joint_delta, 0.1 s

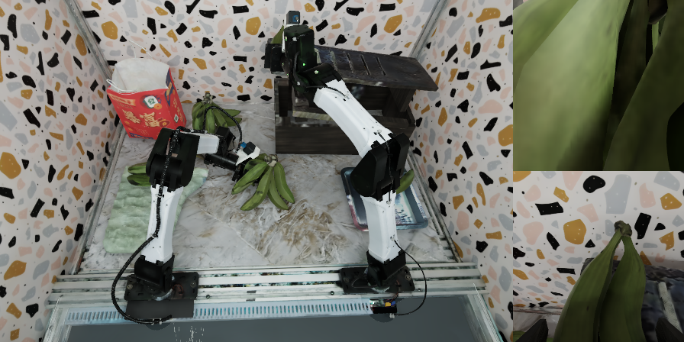R joints 29 123 130 -23 21 11, 573 -56 374, 96 11 -25, 10 -99 -8, 82. L joints -19 136 88 -38 74 79, 350 11 49, -30 -92 -26, -95 28 12, 61. Camera -179 46 851, 56 -2 -83, -3 -100 0

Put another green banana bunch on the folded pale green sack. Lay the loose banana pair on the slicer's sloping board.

R512473541412509502499 L500500500500500500493
